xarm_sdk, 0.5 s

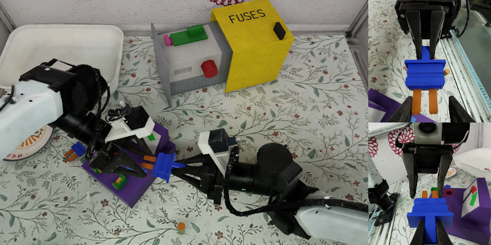R 212 10 166, 18 98 -10, 94 -20 -27, 12. L 222 85 170, -36 -77 -53, -93 22 30, 44. Camera 15 5 708, 49 -1 -87, -1 -100 0
right.set_servo_cartesian([211.7, 9.9, 165.5, -109.3, -73.2, 7.9])
right.set_gripper_position(107)
left.set_servo_cartesian([222.5, 84.9, 169.5, 150.4, -52.7, -79.2])
left.set_gripper_position(397)

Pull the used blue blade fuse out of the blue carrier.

right.set_servo_cartesian([211.6, 9.8, 164.4, -110.1, -73.1, 8.6])
right.set_gripper_position(0)
left.set_servo_cartesian([228.8, 78.4, 169.0, 152.9, -54.1, -79.9])
left.set_gripper_position(387)
